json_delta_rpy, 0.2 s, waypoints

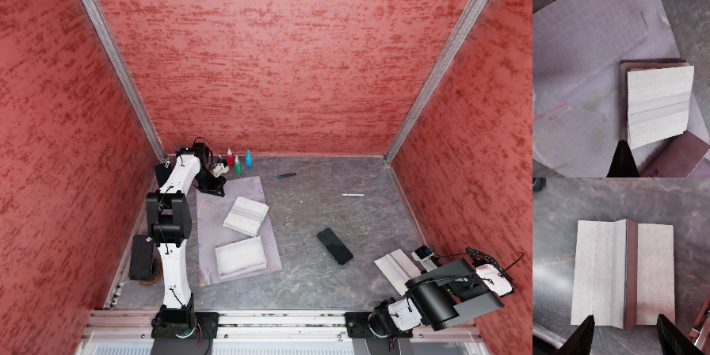R 126 -459 62, 41 21 -89, 46 -89 0, 54. L 440 228 100, 4 -39 -92, -36 -86 35, 0. Camera -118 62 891, 63 -1 -77, 0 -100 1

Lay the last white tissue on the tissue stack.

{"right": {"position": {"x": 13.2, "y": 6.7, "z": -16.2}, "rotation": {"roll": 2.0, "pitch": -3.3, "yaw": -1.5}, "grip": 0.57}, "left": {"position": {"x": 0.0, "y": 0.0, "z": 0.1}, "rotation": {"roll": 0.0, "pitch": -0.1, "yaw": 0.0}}}
